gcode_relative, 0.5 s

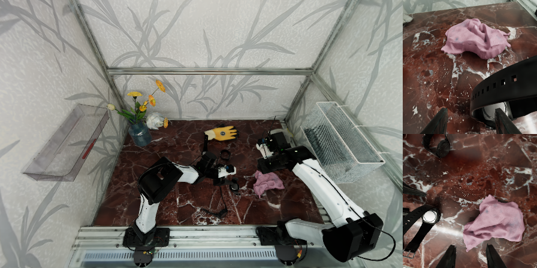R 258 -230 186, 34 9 -93, 27 -96 0, 32. L 262 -95 56, -1 -89 -47, -100 5 -8, 49. Camera -121 63 880, 64 -1 -77, -1 -100 0

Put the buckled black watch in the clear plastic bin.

T1 G91 G1 X0.0 Y0.0 Z0.0 A0.0 B0.0 C0.0 S32.2
T2 G91 G1 X34.5 Y36.8 Z35.3 A11.5 B1.2 C11.1 S91.8
